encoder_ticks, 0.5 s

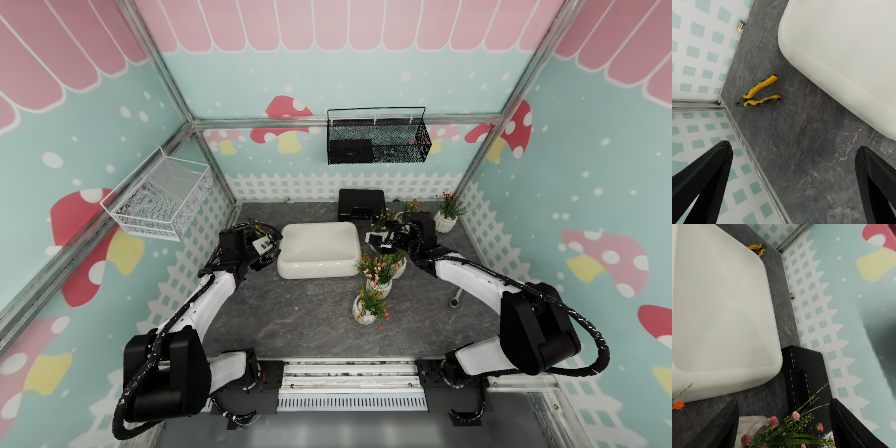R joints 18 89 53 11 -30 -66, 397 -88 194, 59 71 -37, 65 -15 74, 65. L joints 4 75 44 -8 11 64, 379 309 144, 76 -11 -64, -60 -49 -63, 84. Camera -56 44 796, 63 0 -77, -1 -100 0
2252,3058,2649,2174,1712,1296,65,2098,2900,2547,1952,2168,2779,84

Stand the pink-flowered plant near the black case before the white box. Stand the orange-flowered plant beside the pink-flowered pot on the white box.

2286,3124,2928,1760,2029,1679,40,1780,2964,2717,1650,2010,2477,40
